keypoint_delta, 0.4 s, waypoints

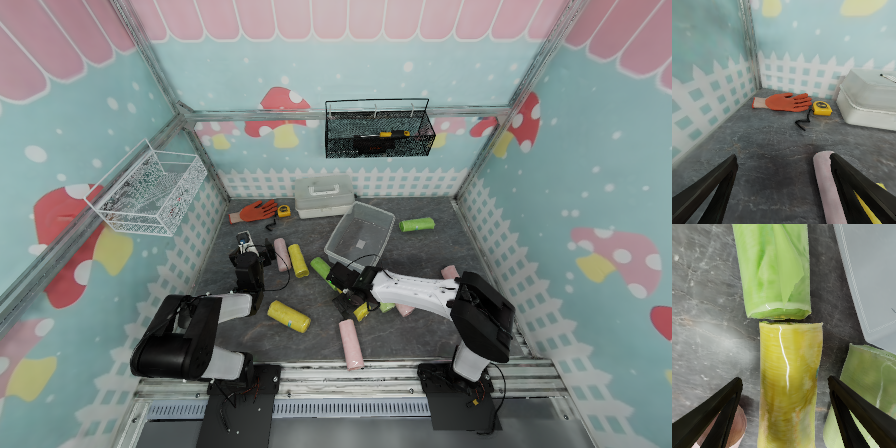R 56 760 279, -7 97 24, 79 -10 61, 90. L -297 678 441, -30 25 92, 95 -4 31, 94. Camera 797, 0 78 62, 100 0 0

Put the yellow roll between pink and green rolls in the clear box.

R503523506545494537451506463 L513480499507528491507533493
